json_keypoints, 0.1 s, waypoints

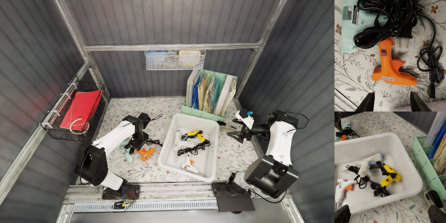R 240 -304 267, 49 69 -53, 82 -58 0, 93. L 227 204 108, 1 5 -100, 83 -55 -2, 48. Camera -150 33 875, 64 0 -77, -2 -100 -2
{"right": {"points": [181.2, -386.7, 330.8, 193.7, -271.2, 266.9, 285.9, -336.4, 266.7]}, "left": {"points": [225.9, 198.5, 228.1, 255.2, 185.6, 107.6, 198.7, 222.9, 108.9]}}

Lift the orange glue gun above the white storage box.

{"right": {"points": [181.1, -386.3, 331.9, 193.4, -270.6, 268.3, 285.5, -335.9, 267.5]}, "left": {"points": [220.1, 209.3, 227.6, 254.6, 204.4, 108.1, 195.9, 236.2, 108.4]}}
